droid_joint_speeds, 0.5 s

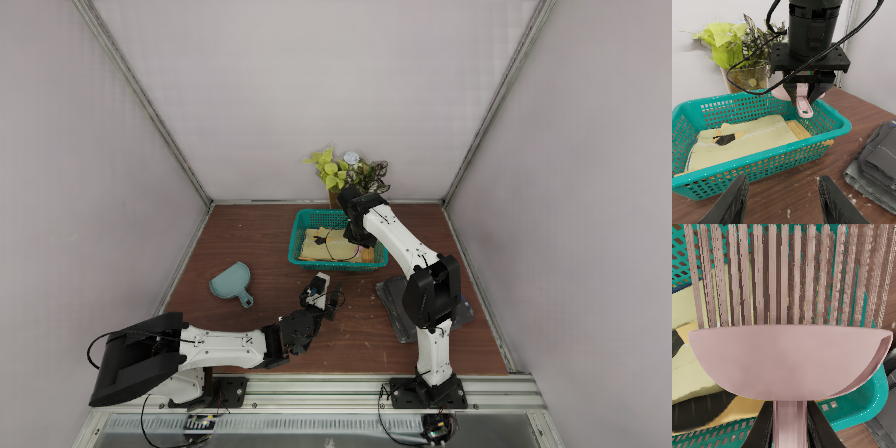R joints 26 117 112 -74 14 48, 408 -144 156, 28 -11 -95, -39 -92 -1, 21. L joints -72 92 36 48 -46 -5, 248 -38 178, 91 -41 -10, -41 -91 -1, 49. Camera -54 -64 798, 65 1 -76, 0 -100 -1

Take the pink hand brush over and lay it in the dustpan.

[0.20, 0.04, 0.08, -0.15, -0.02, 0.21, 1.00, 0.00, 0.00, 0.00, 0.00, 0.00, 0.00, 0.49]
